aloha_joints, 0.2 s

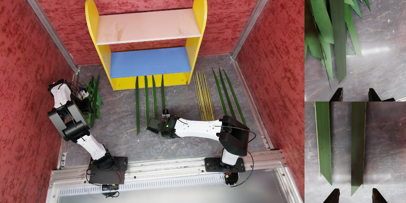R joints 71 102 67 -48 16 65, 161 -1 50, 31 1 -95, 7 -100 1, 37. L joints 34 103 79 -77 13 29, 259 431 95, -2 -28 -96, 10 -96 28, 30. Camera -150 47 968, 48 3 -88, 1 -100 -2
[0.589, 1.790, 1.385, -1.337, 0.233, 0.500, 0.34, 1.231, 1.775, 1.173, -0.832, 0.281, 1.137, 0.42]

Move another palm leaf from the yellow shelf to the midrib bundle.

[0.589, 1.790, 1.385, -1.337, 0.233, 0.500, 0.34, 1.236, 1.783, 1.171, -0.832, 0.302, 1.155, 0.43]
